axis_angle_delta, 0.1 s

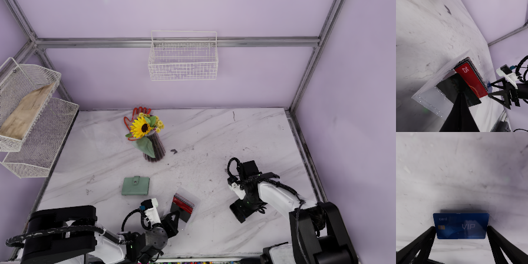R 202 -250 24, 7 3 -100, 55 -83 1, 85. L 179 12 46, 77 -47 -42, 2 -64 76, 0. Camera -115 -65 882, 63 -1 -78, -2 -100 0

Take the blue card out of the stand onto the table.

right position: -0.4 0.0 1.1; rotation: 0.24 -0.20 0.95 10.6; gripper: 7.9
left position: -0.3 0.2 -1.0; rotation: 0.82 0.37 -0.44 2.8
